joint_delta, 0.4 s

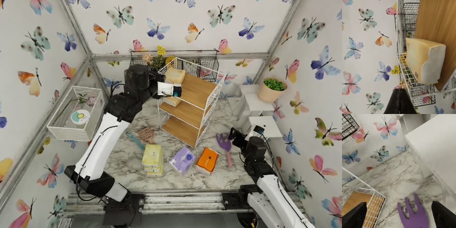R joints 3 39 22 -1 10 29, 296 -318 196, 94 -11 -32, -25 -88 -41, 89. L joints -33 89 117 -41 -5 88, 386 93 505, 88 -43 -22, -20 9 -98, 0. Camera -118 60 878, 63 0 -77, -1 -100 -1

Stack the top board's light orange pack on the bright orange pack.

L513675632533510502500
